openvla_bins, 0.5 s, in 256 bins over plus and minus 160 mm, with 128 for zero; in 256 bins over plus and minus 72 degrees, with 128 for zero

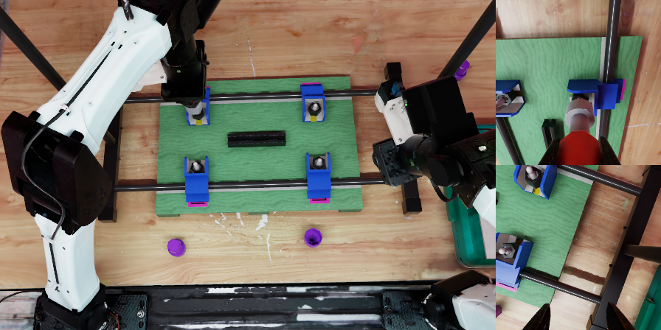R 237 -19 751, -11 -5 99, 94 -34 8, 49. L -99 -124 797, 3 32 95, 0 -95 32, 30. Camera 846, -3 -32 -95

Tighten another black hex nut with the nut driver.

128 128 128 128 128 128 134 130 130 135 128 128 128 49
